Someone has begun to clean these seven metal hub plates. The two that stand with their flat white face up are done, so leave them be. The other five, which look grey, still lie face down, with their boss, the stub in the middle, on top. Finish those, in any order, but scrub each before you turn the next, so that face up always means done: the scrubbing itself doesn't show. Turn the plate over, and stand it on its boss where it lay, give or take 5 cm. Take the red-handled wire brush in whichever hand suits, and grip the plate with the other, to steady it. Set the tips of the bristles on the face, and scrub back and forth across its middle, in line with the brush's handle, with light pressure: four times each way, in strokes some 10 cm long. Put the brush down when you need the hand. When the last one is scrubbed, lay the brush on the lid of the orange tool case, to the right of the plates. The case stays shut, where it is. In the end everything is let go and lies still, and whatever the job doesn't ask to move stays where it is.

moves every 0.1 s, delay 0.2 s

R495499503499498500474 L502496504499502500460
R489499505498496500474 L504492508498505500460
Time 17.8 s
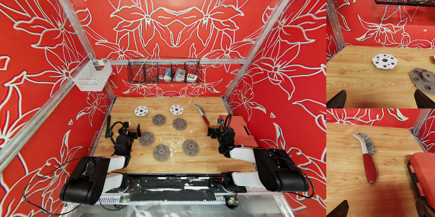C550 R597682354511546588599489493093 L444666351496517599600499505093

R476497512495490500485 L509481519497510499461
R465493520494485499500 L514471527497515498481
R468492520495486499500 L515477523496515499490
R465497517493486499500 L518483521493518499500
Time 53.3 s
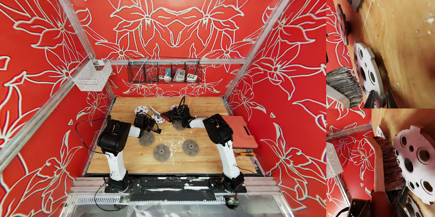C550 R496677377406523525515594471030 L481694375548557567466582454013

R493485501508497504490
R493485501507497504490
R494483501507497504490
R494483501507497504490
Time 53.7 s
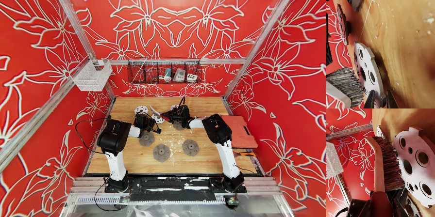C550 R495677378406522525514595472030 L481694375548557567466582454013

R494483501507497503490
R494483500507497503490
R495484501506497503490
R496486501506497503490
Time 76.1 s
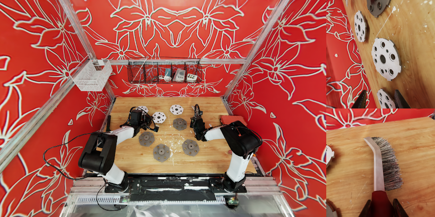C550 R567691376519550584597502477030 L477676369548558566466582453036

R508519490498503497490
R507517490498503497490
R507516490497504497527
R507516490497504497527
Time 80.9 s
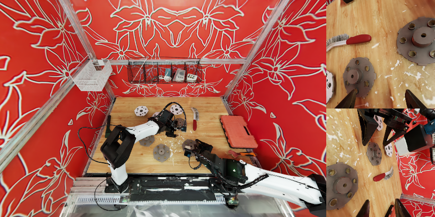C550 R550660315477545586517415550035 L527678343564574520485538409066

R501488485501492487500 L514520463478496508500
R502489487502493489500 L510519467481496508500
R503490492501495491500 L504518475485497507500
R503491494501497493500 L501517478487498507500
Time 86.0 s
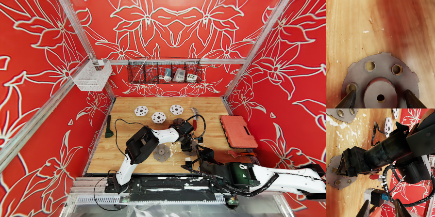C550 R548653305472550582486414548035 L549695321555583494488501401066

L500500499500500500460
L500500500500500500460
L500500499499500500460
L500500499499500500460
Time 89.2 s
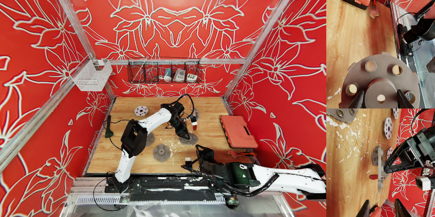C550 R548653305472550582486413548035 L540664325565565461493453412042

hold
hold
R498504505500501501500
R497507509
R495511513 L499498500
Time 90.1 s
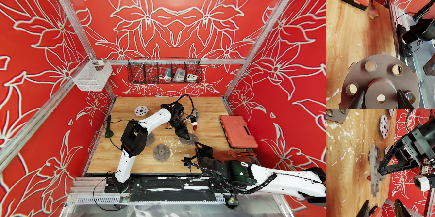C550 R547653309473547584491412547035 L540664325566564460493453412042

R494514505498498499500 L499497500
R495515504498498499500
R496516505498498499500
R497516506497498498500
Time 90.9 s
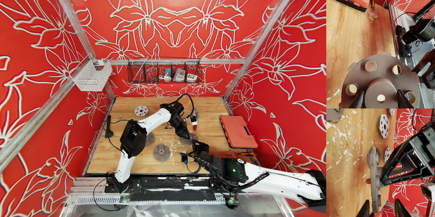C550 R545656314473547584491412546035 L540663325566564461492454412042

R500512499497498498500
R501512499497498498500
R501510499498498498500
R500507499
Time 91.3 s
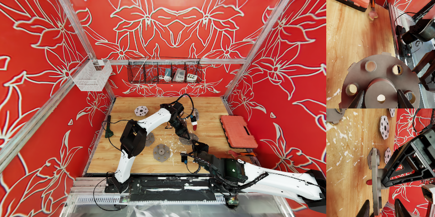C550 R544657314472547584491412547035 L540663325566564461492454412042

R500503499
hold
hold
hold
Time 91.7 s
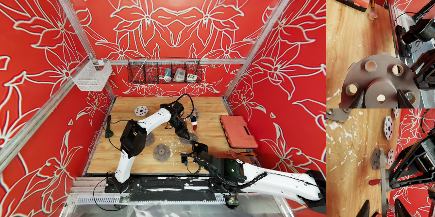C550 R544659313471549582488413548035 L540663325566564461492454412042

hold
R500499501500501500466
R500499500500501500466
R500499501500501500486
R501500500
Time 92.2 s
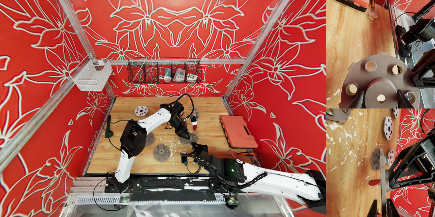C550 R544659313471549582488413548010 L540663325566564461492454412042

hold
hold
hold
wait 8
L501500501500500500521
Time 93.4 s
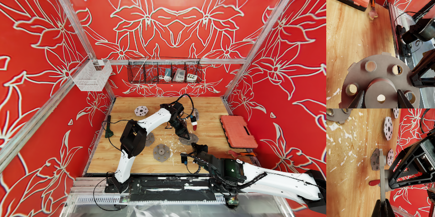C550 R544659313471549582488413548006 L540663325566564460492453412042

L501500501500500500521
L501500501500500500519
R498494502
R495491503503499503496
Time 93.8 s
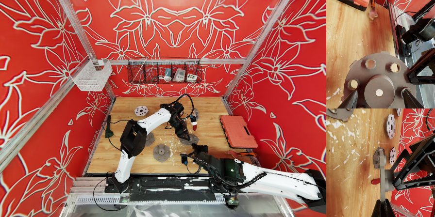C550 R545661313473552581487414550006 L540663325566564460492453412061

R495491503503499503496
R495491503503499503496 L501496502
R496492503503499503496 L500492505
R497494502500500504496 L497484510499499501500
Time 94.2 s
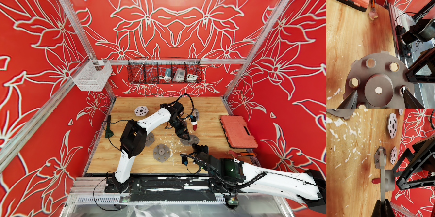C550 R545661313474552581487415550006 L540662325566564461492454412061

R498496501498501505495 L493481514498498503500
R500500500491504508496 L488491515497492505500
R500502499486505512496 L485504514495486507500
R499504497481507515496 L483517512495480509495
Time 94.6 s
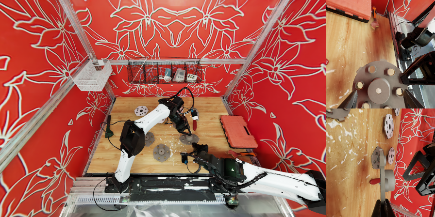C550 R545659314473550582490414549006 L541652330570563466492459409061

R499507494478506517496 L484513515499476508495
R498511492475506517496 L486505520504473506500
R499513491474506517495 L488501525506471504500
R498512489473506518496 L488504529507469504500
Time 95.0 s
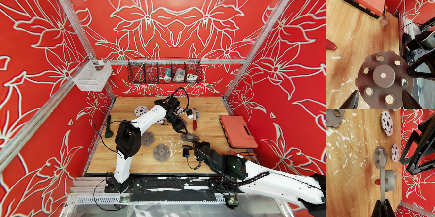C550 R546659316473556578507420560006 L535656332570566473510454412057

R496511488473505519495 L488508530506468505500
R496511488473505519495 L488510531506468505500
R495510487473505519495 L487509532506467505500
R493510486473505520495 L486507532507467505500
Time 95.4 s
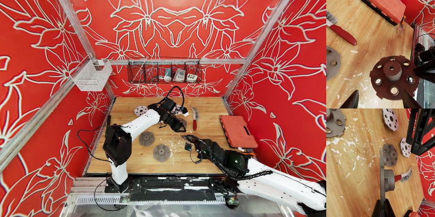C550 R548661316471566569527437573006 L531657337572569495534459415057

R492509486472504520496 L485506531507467504500
R491508486472504521496 L485505530507467504500
R491507486472504521496 L484506529507467504500
R490505484473503522495 L485505528507467504500
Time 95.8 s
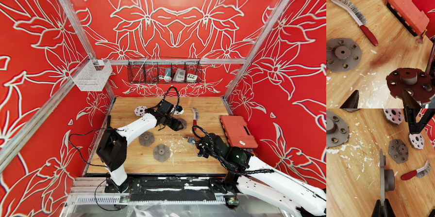C550 R550663316465574558544458579006 L527659344566573518558464427057

R489505483472503522495 L484505527507467504500
R489502483473503522496 L482505527507467504500
R489499484473504523496 L480504527508467504500
R491491484473506523495 L479504526508466504500
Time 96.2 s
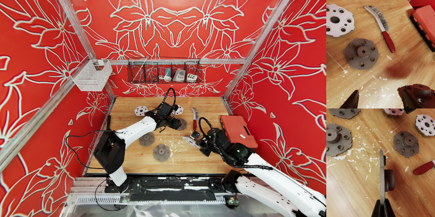C550 R552665316459578547559483579006 L523661350556574537578470445057

R492485484473507522496 L479504526508466504500
R493480484474508521496 L478504526508466504500
R494478483473509521495 L477507525507466504500
R496480482472510521496 L477510525507465505500
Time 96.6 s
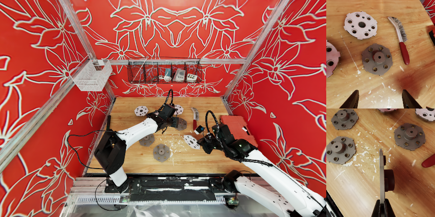C550 R553663317452578540570507571006 L519662356540574554591475466057

R497480481471511521495 L478512526507465506500
R496483480471511522495 L478512526507465506500
R494485480472510522496 L476511525507466506500
R491495481472511523496 L477512523506466507500
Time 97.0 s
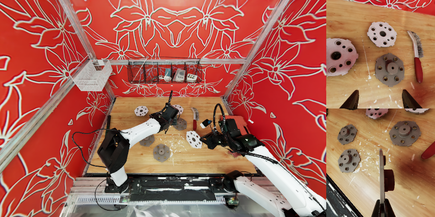C550 R556657318447577536579528555006 L515663362521572566597479492057

R488503483473511524495 L479513521505466507500
R486511485474512525495 L495517521505470508500
R484519486475512525495 L507521520504473508500
R483516487480508521495 L507520514503480508500
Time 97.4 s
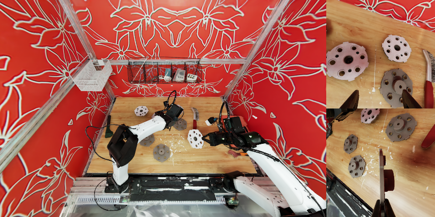C550 R558655318443575533581547535006 L512664370501570572596480518057

R483511490483507521496 L511522507502487509500
R483507493485507521495 L514521503503491510500
R484509494485507521496 L523520506504494510500
R485511492484508521495 L529523500505500511500
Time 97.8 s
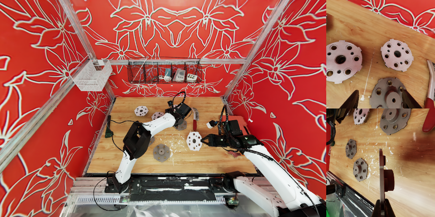C550 R558661318439573532579560515006 L520668376490568572593481531057

R485511493484508521495 L530526495505505512500
R485510493484508521496 L528525493506508512500
R484510493485507521495 L533520497509511511500
R484510494485507521495 L536517500510512510500
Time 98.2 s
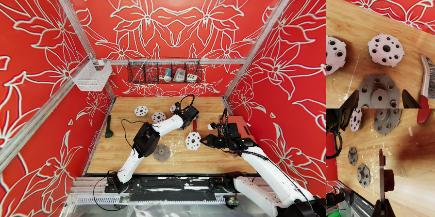C550 R558666319437570534573568498006 L532673375491566574595484526057

R485511493486506521495 L537517501511512510500
R485511492487504519496 L539518500511513510500
R485511492490502517495 L540519499510513510500
R485511491491500516496 L539518499510513509500
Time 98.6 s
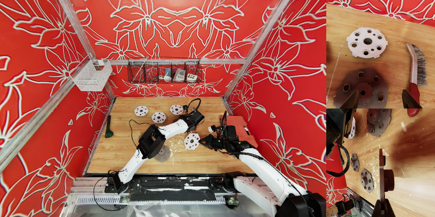C550 R557672320435566536565574483006 L544677374500562578599489510057

R486506490493498514495 L526514501508508507500
R486505489494496512495 L522514500507507507500
R486504489495494511496 L521514500507506506500
R486507488495494511495 L522515500506506505500
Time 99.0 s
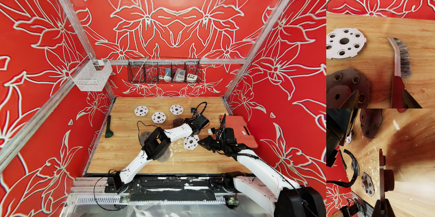C550 R557676321434564538560576475006 L555680372508557581600494494057

R486508486494493511496 L520518497505506506500
R487506485495493510495 L517519496504505505500
R487503486495493510496 L514518497504504505500
R487501486496493510495 L509515499504502504500
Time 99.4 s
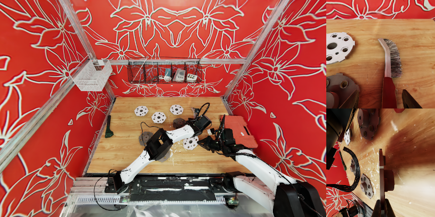C550 R557679322433564538559577475006 L562681372513554583599497486057

R487502485495493510495 L508515500504501503500
R487504484495493510495 L508515499503501503500
R487505484494493510496 L509516499503501503500
R487506484494493510495 L510517498503502503500
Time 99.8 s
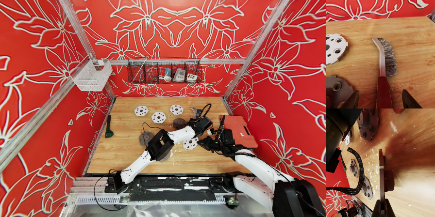C550 R557680322433564539559577476006 L565682372516553583598499482057

R487506483494493509496 L508517497503501503500
R488505482494494509495 L505517498502500503500
R488505481493494509496 L503516499502499503500
R489504481492494508495 L501514499502498502500
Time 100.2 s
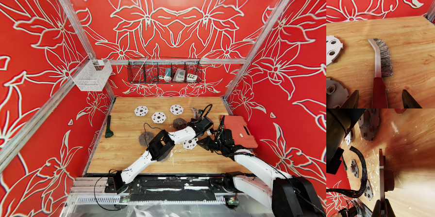C550 R556680323432562540558578477006 L567682372518552583598500478057

R489504481492494508495 L500515499502498502500
R489504481492494508495 L500516499502498503500
R489504482492494508495 L499515499502498503500
R490503484493495507495 L498510499501498502500
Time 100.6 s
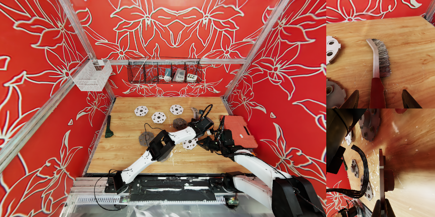C550 R556681323432561540557579478006 L568683372519552583597500478057

R493502487494496505495 L497502501
R495501490495497504495 L497495502
R497500493497498502495 L498495502
R498500496 L498497501
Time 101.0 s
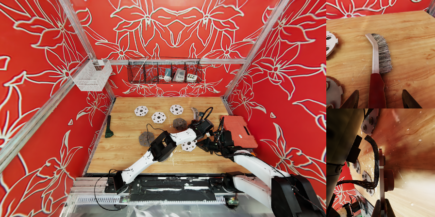C550 R554681320428559535554580476006 L568687371517552584598503478057

L498498501
L499498501
L499498500
L499498500
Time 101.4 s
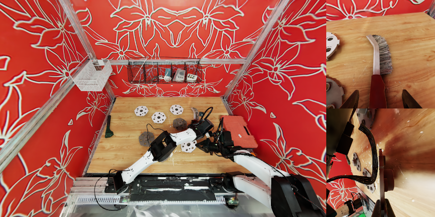C550 R554681318426559532553581474006 L568687371517551584598503479057

L500498499
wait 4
L500497500
R501499502 L500497500
R501499502 L500497500
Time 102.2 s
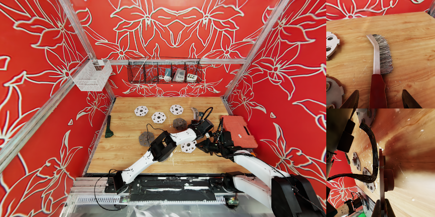C550 R554681318426559532553581474006 L568687371516552584598503479057

R501499502 L500497500
R501499502 L501497500
R501499502 L501497500
R502504501501500500518 L501499502
R505508501501500500518 L501501505500500500500
R508516500501500500514 L502507511500499500500
R510522499 L502511517
R508517500 L501515516
R507514500 L497531513498499503500
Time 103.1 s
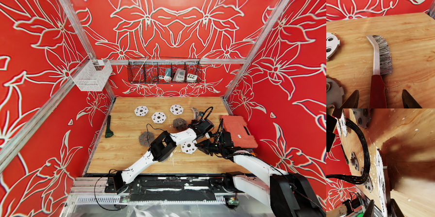C550 R555684317426560532554580474022 L569685372517551585598501479057

R506512501503499501500 L496542509497499505500
R507514500 L499542507497500505500
R506513499 L500537506498500504500
R504507500 L499529505498500504500
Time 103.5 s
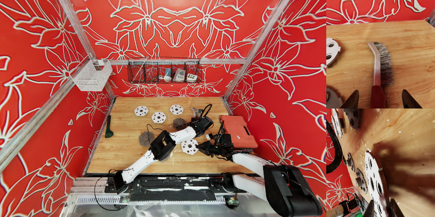C550 R557689317426560532554580474022 L569685376516549586598499481057

R504506500 L499526505499500503500
R504507500 L499527504499500503500
R504510498 L498531504498500503500
R503509498 L498531504498500503500
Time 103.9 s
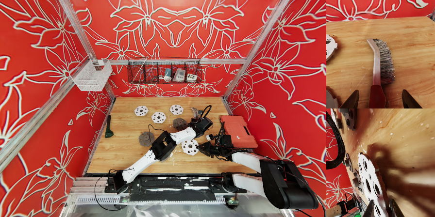C550 R558691317426559532554581475022 L569688377516550585598500482057

R502506498 L499530504499500503500
R502503499 L499528504
R502503498 L500524504
R502504497 L500522504
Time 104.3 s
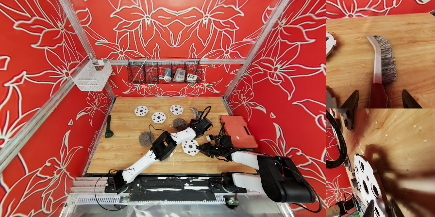C550 R559693317426559532554581476022 L568691377515551585598501482057

R502504497498500500495 L500522504
R501504497498500500495 L500522504
R501503498498500500494 L500522503
R500502498499500500494 L498520503
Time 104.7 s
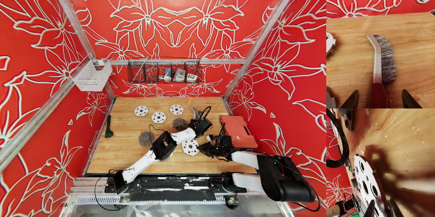C550 R559693317426559533553581476020 L569691377515550585598501482057

R500501498499500500494 L498514501
R500502498499500500494 L500503502
R501502498499500499495 L502496501
R501503499499501499495 L501497500
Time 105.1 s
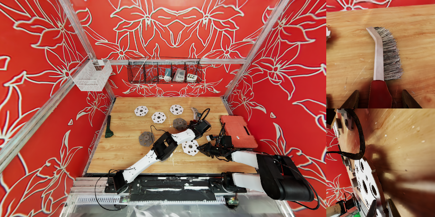C550 R559693317425558532553582476016 L568697377514552585598503482057

R501504499498501498507
R501504499
R502503499
R502503499
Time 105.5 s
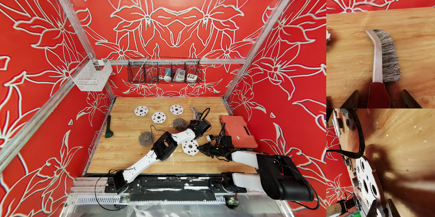C550 R559693317425557532552582477015 L569696378515551585598502482057

R502503499
R502503499
R502503499
R502503499
R501503499
R501503499
R501503499
R502503499
R501502499
